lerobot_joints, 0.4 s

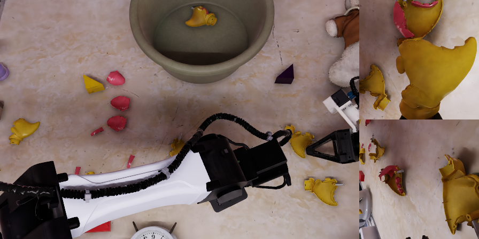R joints -19 107 53 -58 -53 -46, 255 -250 59, 4 83 -55, 29 -54 -79, 11. L joints -69 111 88 -60 -16 -4, 185 -41 99, 27 0 -96, -86 -45 -24, 21. Camera -7 -1 850, 39 4 -92, 2 -100 -4
{"right_j1.pos": -19.3, "right_j2.pos": 106.9, "right_j3.pos": 52.7, "right_j4.pos": -58.4, "right_j5.pos": -53.1, "right_j6.pos": -46.0, "right_grip.pos": 11, "left_j1.pos": -68.7, "left_j2.pos": 111.0, "left_j3.pos": 87.7, "left_j4.pos": -59.9, "left_j5.pos": -16.0, "left_j6.pos": -4.2, "left_grip.pos": 22}

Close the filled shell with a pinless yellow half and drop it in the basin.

{"right_j1.pos": -19.3, "right_j2.pos": 106.9, "right_j3.pos": 52.7, "right_j4.pos": -58.4, "right_j5.pos": -53.1, "right_j6.pos": -46.0, "right_grip.pos": 11, "left_j1.pos": -68.3, "left_j2.pos": 114.8, "left_j3.pos": 89.7, "left_j4.pos": -58.5, "left_j5.pos": -18.8, "left_j6.pos": -5.4, "left_grip.pos": 16}
